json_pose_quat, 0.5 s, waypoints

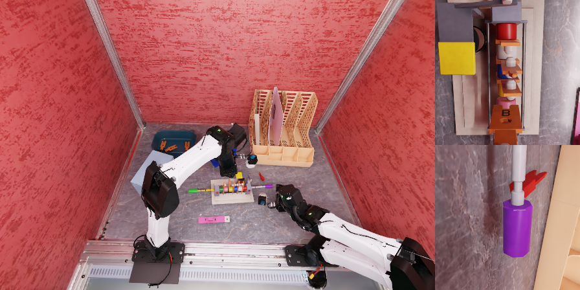R 247 -202 83, 77 6 -63, 63 7 77, 47. L 268 24 189, 1 -24 -97, -100 -9 2, 15. Camera -135 86 872, 63 0 -77, 2 -100 2
{"right": {"position": [0.247, -0.202, 0.083], "rotation": [0.294, 0.607, 0.669, 0.313], "gripper": 0.047}, "left": {"position": [0.268, 0.024, 0.189], "rotation": [0.088, 0.735, -0.667, 0.083], "gripper": 0.015}}

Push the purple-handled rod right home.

{"right": {"position": [0.247, -0.202, 0.084], "rotation": [0.291, 0.608, 0.668, 0.315], "gripper": 0.046}, "left": {"position": [0.267, 0.024, 0.187], "rotation": [0.086, 0.735, -0.665, 0.101], "gripper": 0.000}}
